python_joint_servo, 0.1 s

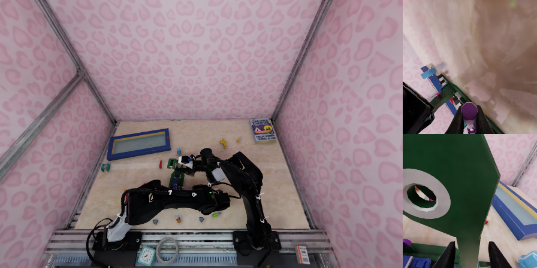R joints 33 121 51 55 -48 -25, 332 60 92, 13 98 -18, 97 -9 23, 40. L joints -75 128 89 -57 -49 9, 225 -36 38, 69 29 -66, -70 6 -71, 15. Camera -114 -80 884, 64 1 -77, 0 -100 -2
right.servo_j([0.570, 2.105, 0.890, 0.953, -0.839, -0.443])
right.gripper.move(0.040)
left.servo_j([-1.305, 2.234, 1.546, -0.998, -0.850, 0.161])
left.gripper.move(0.015)

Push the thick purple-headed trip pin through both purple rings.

right.servo_j([0.574, 2.123, 0.902, 0.960, -0.848, -0.442])
right.gripper.move(0.041)
left.gripper.move(0.000)
